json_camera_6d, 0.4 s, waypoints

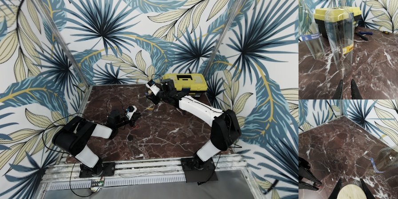R -1 -26 769, -70 -5 71, 57 -63 52, 27. L -71 108 806, 80 -28 53, 57 63 -53, 13. Camera 813, 0 -63 -78
{"right": {"position": [-0.001, -0.026, 0.769], "rotation": [-0.422, -0.771, -0.476, 0.571, -0.634, 0.522], "gripper": 0.027}, "left": {"position": [-0.071, 0.108, 0.806], "rotation": [0.182, -0.725, -0.664, 0.567, 0.629, -0.532], "gripper": 0.013}}

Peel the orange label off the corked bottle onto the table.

{"right": {"position": [-0.003, -0.038, 0.766], "rotation": [-0.384, -0.763, -0.520, 0.585, -0.637, 0.502], "gripper": 0.000}, "left": {"position": [-0.059, 0.081, 0.810], "rotation": [0.140, -0.705, -0.695, 0.616, 0.611, -0.497], "gripper": 0.012}}
